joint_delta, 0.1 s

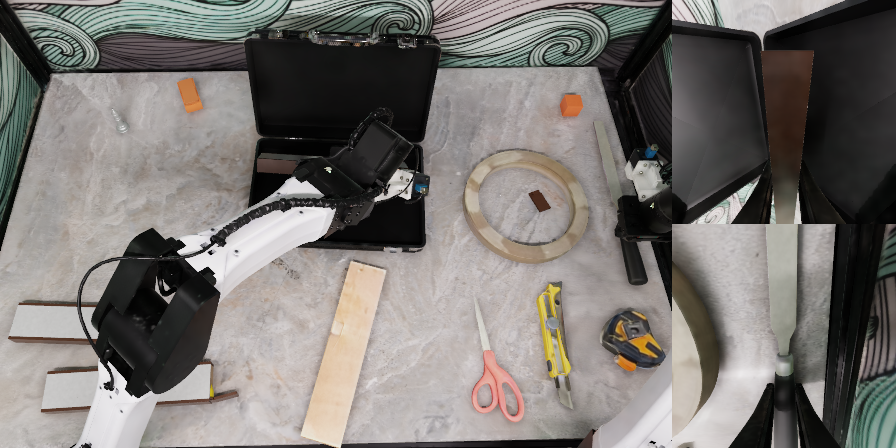R joints -26 123 87 -45 -3 -25, 397 -485 18, 18 -2 -98, -2 -100 2, 20. L joints -42 128 103 -30 -27 60, 462 -15 102, 68 0 -73, -73 6 -68, 22. Camera -1 7 840, 45 0 -89, 0 -100 0

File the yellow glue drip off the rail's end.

R499500500516487501480 L509508523546499516478
